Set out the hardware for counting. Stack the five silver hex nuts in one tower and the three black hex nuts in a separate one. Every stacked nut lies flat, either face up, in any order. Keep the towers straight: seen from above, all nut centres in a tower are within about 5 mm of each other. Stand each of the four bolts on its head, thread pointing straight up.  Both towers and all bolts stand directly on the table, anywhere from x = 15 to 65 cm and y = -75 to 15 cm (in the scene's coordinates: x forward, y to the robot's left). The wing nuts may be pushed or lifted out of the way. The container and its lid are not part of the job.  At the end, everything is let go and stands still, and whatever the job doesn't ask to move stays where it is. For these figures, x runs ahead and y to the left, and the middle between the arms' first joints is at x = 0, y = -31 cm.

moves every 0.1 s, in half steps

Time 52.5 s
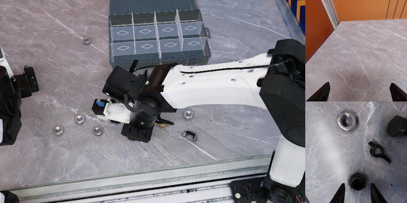C561 R490673321474596506522500598040 L404658359463537585593513534095

R496518501
R494512501
R494506501
R494502503
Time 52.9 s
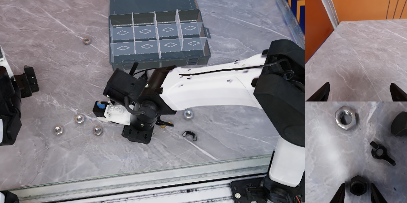C561 R490675321474596506522500598040 L404658359463537585593513534095

R494502501
R496502501
hold
hold
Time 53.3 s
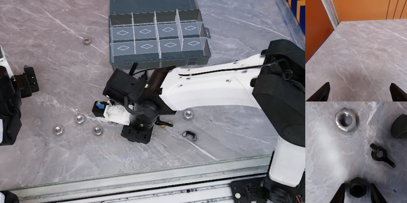C561 R490675321473596506521499598040 L404658359463537585593513534095

hold
hold
R500500500500500500495
R500500500500500500495
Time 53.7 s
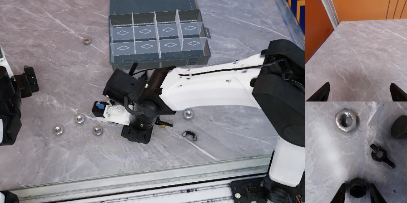C561 R490675321473596506521499598037 L404658359463537585593513534095

R500500500500500500492
R500500500500500500492
R500500500500500500492
R500500500500500500492
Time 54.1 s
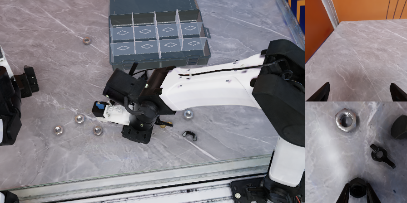C561 R490675321473596506521499598026 L404658359463537585593513534095

R500500500500500500492
R500500500500500500492
R500500500500500500492
R500500500500500500495
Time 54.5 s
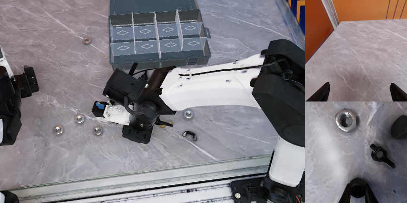C561 R490675321473596506521499598023 L404658359463537585593513534095

R500500500500500500495
R504470503500502500506
R506442503500506500500
R533418529500518500500
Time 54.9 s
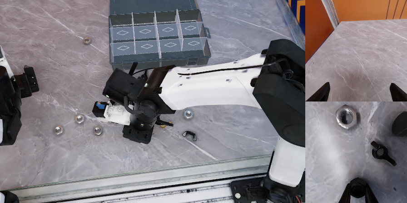C561 R491674321475597505521500598023 L404658359463537585593513534095

R553394553501528504500
R567400569503534506500
R573418572503536504500
R569440562502530500500
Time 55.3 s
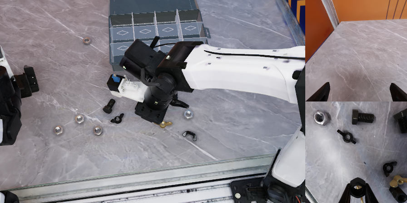C561 R500663330475596510536500593023 L404658359463537585593513534095

R567456557500528500500
R569460562502528500500
R566460563504528503500
R545464544505518505500
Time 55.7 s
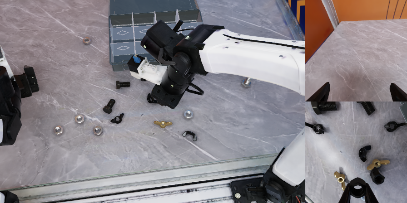C561 R511661340478597512550500587023 L404658359463537585593513534095

R536480535505516505500
R530494530505514505500
R531502528504514503500
R528504530504514503500
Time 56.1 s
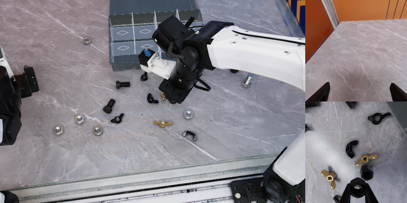C561 R516662343479597514555500583023 L404658359463537585593513534095

R521500527505512505500
R512504520505508505500
R508508513504506503500
R504506513504506503500
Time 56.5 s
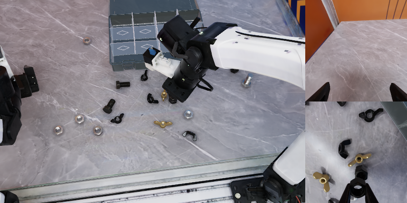C561 R517664345479597515558500582023 L404658359463537585593513534095

R504508513504506503500
R505514511504508503500
R507514511502508500500
R505508511502506500500
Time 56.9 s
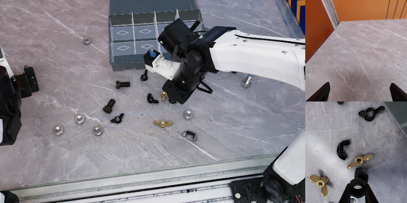C561 R517666345478596515558500582023 L404658359463537585593513534095

R504502513502506500500
R505498511504506503500
R507498511502506500500
R507498509502506500500
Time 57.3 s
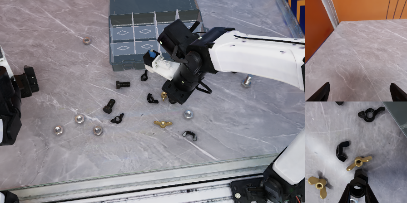C561 R517667346478596516558500581023 L404658359463537585593513534095

R507496509502506500500
R505496507
R503496504
R501496504
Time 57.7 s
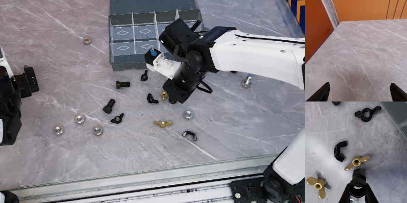C561 R518667346478596516560500580023 L404658359463537585593513534095

R502496502
R502496502
hold
hold
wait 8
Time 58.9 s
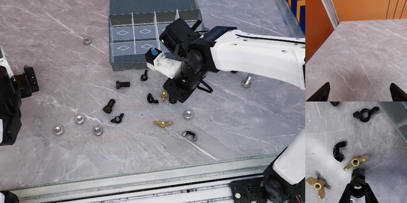C561 R518666347478596517560500580023 L404658359463537585593513534095

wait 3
R500506500
R500512502
R500516502
R500514500
